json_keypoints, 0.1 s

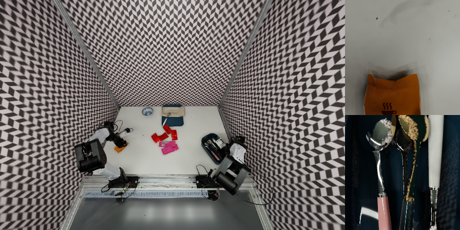R 201 -397 68, 33 20 -92, 51 -86 0, 29. L 281 376 58, 14 -15 -98, -68 -73 1, 78. Camera -112 -53 899, 63 1 -78, 0 -100 -1
{"right": {"points": [161.2, -421.2, 178.7, 188.9, -376.5, 68.1, 213.6, -418.4, 68.0]}, "left": {"points": [264.6, 393.6, 175.2, 248.0, 340.2, 58.3, 314.5, 411.7, 57.0]}}

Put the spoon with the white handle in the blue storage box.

{"right": {"points": [170.0, -404.1, 242.8, 200.1, -357.6, 133.5, 224.1, -401.2, 132.9]}, "left": {"points": [264.5, 393.5, 175.1, 247.7, 340.0, 58.3, 314.4, 411.7, 56.9]}}
